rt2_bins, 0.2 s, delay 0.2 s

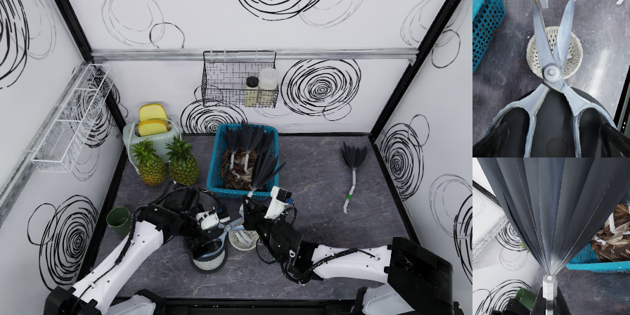R 276 28 237, 88 48 -4, 30 -61 -74, 10. L 210 142 149, 17 -49 -85, -94 -33 0, 93. Camera -123 60 929, 63 0 -78, -1 -100 0

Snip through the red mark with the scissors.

0 147 131 128 107 149 129 255 128 129 128 128 128 128 78
